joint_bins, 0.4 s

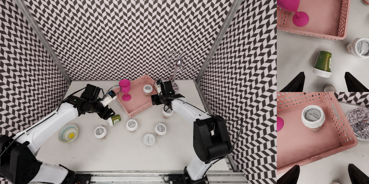R joints 15 101 71 -19 0 0, 458 -185 124, 64 17 -75, 26 -97 1, 83. L joints -23 88 71 -43 14 21, 341 123 160, 37 -41 -84, -73 -69 2, 66. Camera -44 -55 793, 64 1 -77, 0 -100 -1

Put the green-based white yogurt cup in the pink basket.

121 99 95 134 128 127 228 151 93 75 155 159 151 239
